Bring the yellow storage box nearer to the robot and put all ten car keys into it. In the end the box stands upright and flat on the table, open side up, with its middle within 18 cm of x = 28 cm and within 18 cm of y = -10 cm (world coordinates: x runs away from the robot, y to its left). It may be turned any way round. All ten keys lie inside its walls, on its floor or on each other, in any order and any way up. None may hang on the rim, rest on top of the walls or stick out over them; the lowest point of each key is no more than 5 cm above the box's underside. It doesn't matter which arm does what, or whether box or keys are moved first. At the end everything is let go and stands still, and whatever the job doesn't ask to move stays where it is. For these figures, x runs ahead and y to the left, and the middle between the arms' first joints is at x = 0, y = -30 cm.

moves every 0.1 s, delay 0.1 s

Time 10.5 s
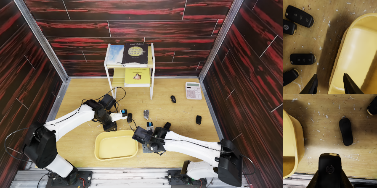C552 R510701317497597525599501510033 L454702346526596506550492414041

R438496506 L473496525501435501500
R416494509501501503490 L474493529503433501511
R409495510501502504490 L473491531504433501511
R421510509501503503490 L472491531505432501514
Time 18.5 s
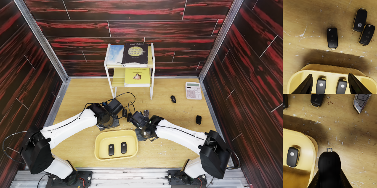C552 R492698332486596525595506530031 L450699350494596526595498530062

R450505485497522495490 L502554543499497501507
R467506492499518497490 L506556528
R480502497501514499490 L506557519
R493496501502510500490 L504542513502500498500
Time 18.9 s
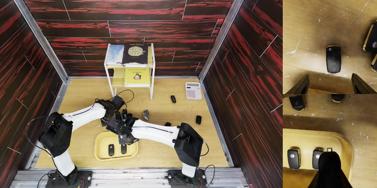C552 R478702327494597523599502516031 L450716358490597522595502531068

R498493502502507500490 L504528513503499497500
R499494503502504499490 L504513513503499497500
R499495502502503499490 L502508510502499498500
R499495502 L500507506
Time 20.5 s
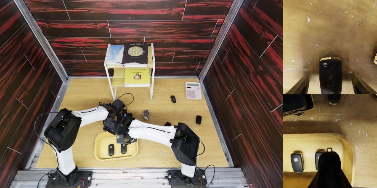C552 R478700328496597525600501510031 L450723361492597524595499532060

R500532500 L500500500500500500469
R500551500500498500490 L500501499500500500487
R501552500 L500501499500500500487
R498540501 L500500500500500500487
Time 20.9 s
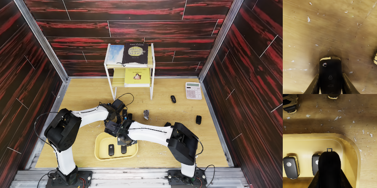C552 R480712327499597524600498510031 L450723361492597524595499532033

R493518504501498504490
R493507503501498504490
R496504502501498502515
R500504500500498501515
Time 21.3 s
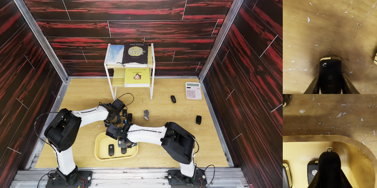C552 R478715328496597525600501510032 L450723361493597524595499532033

R501500500500498500511 L499496499
R502495499 L500492499
R504477499 L499473499
R504458499 L499454499
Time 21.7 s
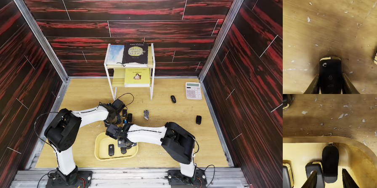C552 R477715328496597525599501510045 L450723360492597523595500532033

R515445505500503500500 L488433492501506501490
R527439509500507501500 L478418485502512502490
R554454517499514500500 L465430463501524506490
R574472524499521498500 L457448447499533511490
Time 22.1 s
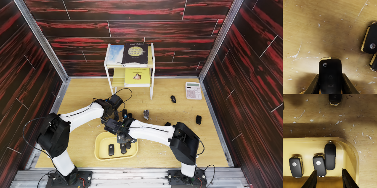C552 R480699331495596527600504506045 L446703358494596527597500523033

R586489528498525498509 L469475431498541516490
R589498527497526497509 L483491425498544519490
R585503527498526499514 L505505433500541517490
R581505527499526500509 L516512445502535513490
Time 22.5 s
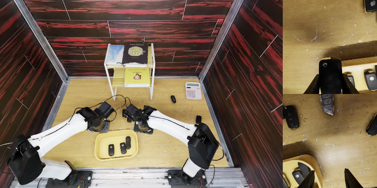C552 R505697342504597525598502479055 L440698338493596528599511487033

R577518527500524500514 L511523469503521509490
R573529529501523501509 L505532487504510505490
R557542525501517502505 L501534503505502501490
R542548522503512502500 L504534508506501499490
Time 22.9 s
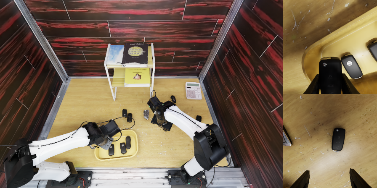C552 R532704350514597520586498450070 L443708324490596527590521462033

R519549516503505503500 L507522510506500498490
R505549511503501503500 L508512510506500497490
R498534510504499503500 L508501510506500497490
R496521509504499503500 L506498508505500498490
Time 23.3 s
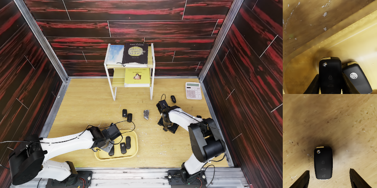C552 R541721353516597518582497442070 L443716325490595529590521463033

R496509508504499503500 L502498506504500499490
R497504504502499503500 L501498504503500500490
R499504499 L500498504503500500490
R500505497 L500497503
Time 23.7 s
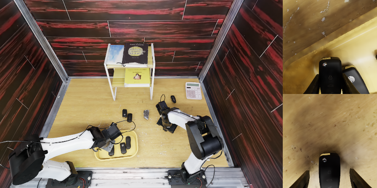C552 R540722356514596522582501442070 L444716326491595530591520463033

R500505496 L500498503
R500505496 L500498502
R501504496
R501503497
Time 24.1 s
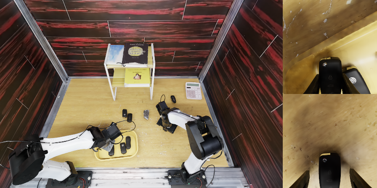C552 R540723355513597522582501443070 L444716327490594532591522463033

hold
hold
hold
hold
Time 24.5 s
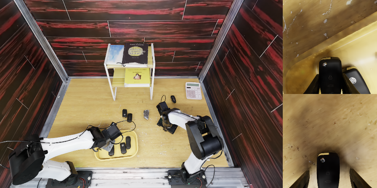C552 R540723355513597521582502443070 L444716327490594532590522463033

hold
R500500500501500499460 L500499500500500500514
R500500500501500500460 L500499500500500500513
R500500500500500500468 L500494500500500500511
R500500500500500500487 L500490500
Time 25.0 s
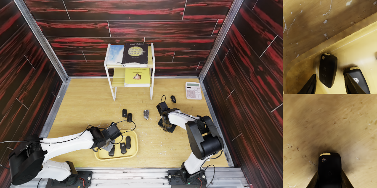C552 R540723355513597521582502443034 L444716327491594532591521463045

R500496500500500499488 L503471507499498498500
R500492500500500500488 L507454515499497497500
R493474496500498500490 L518445538497492493500
R486455493501496500490 L522448553495488491500
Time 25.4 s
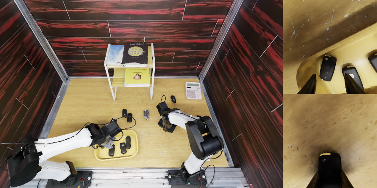C552 R540723355513597521582501443033 L446707331493594534592519466045

R465434485502491500490 L525471564491485490507
R447422477503487501490 L528493565489486489507
R436435465501485500490 L531516566489486487510
R437452456498485498490 L535526569491485485506
